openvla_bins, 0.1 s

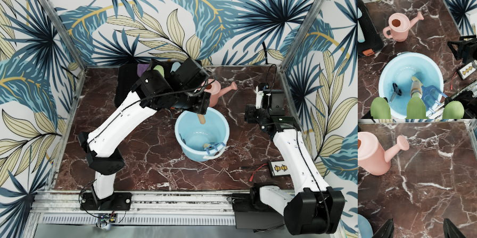R 305 -35 869, 3 -23 97, 100 0 -3, 60. L 59 -58 701, 42 0 91, 88 25 -41, 70. Camera 940, -2 -50 -87

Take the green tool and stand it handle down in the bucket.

128 128 128 128 128 128 163 128 128 128 128 128 128 150
